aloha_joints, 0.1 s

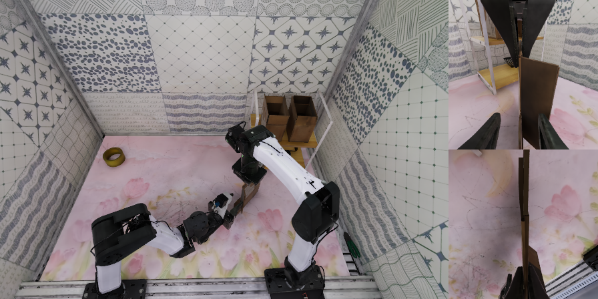R joints 29 99 100 -89 5 74, 285 -164 208, 5 -7 -100, -71 -70 1, 3. L joints -66 110 39 71 -18 2, 240 -115 159, 66 -75 -1, -75 -66 -1, 44. Camera -133 -28 888, 64 -7 -76, -7 -100 2
[-1.157, 1.919, 0.676, 1.247, -0.308, 0.037, 0.47, 0.503, 1.730, 1.747, -1.558, 0.095, 1.288, 0.03]

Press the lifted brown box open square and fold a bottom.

[-1.146, 2.046, 0.660, 1.404, -0.295, 0.035, 0.48, 0.502, 1.730, 1.747, -1.557, 0.094, 1.287, 0.00]
